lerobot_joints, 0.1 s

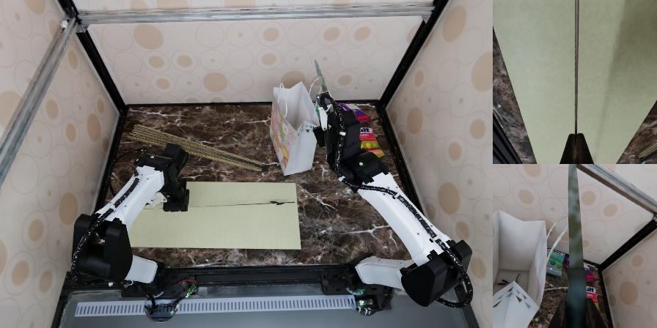R joints 26 71 69 -19 33 -17, 383 -220 354, 95 -14 -29, 0 -89 46, 17. L joints -15 82 59 -66 8 -106, 223 223 110, 0 -14 -99, 100 3 -1, 0. Camera -172 27 985, 53 -1 -85, -1 -100 0
{"right_j1.pos": 26.2, "right_j2.pos": 70.5, "right_j3.pos": 69.4, "right_j4.pos": -18.7, "right_j5.pos": 33.4, "right_j6.pos": -17.4, "right_grip.pos": 18, "left_j1.pos": -14.8, "left_j2.pos": 82.0, "left_j3.pos": 59.1, "left_j4.pos": -65.9, "left_j5.pos": 7.9, "left_j6.pos": -106.4, "left_grip.pos": 1}

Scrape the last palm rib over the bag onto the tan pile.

{"right_j1.pos": 26.2, "right_j2.pos": 70.5, "right_j3.pos": 69.4, "right_j4.pos": -18.7, "right_j5.pos": 33.4, "right_j6.pos": -17.4, "right_grip.pos": 0, "left_j1.pos": -14.3, "left_j2.pos": 82.0, "left_j3.pos": 60.5, "left_j4.pos": -69.1, "left_j5.pos": 7.8, "left_j6.pos": -105.3, "left_grip.pos": 0}
